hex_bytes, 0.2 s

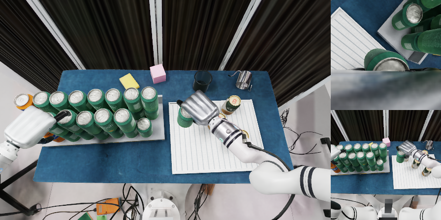R 87 597 232, -32 95 6, -68 -27 69, 63, tips -26 84 132, -36 136 143, -42 84 99, -60 84 95, -65 80 62. L -344 554 166, 23 96 18, 58 -28 76, 85, tips 19 76 138, 31 149 143, 34 83 89, 46 79 72, 62 74 65. Camera 861, 0 93 38, 100 0 0

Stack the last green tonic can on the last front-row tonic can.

9128D586A8018377E4D8A80080080080080080080080080080080080080080080086B7807D581383F7D9159800800800800800800800800800800800800800800800
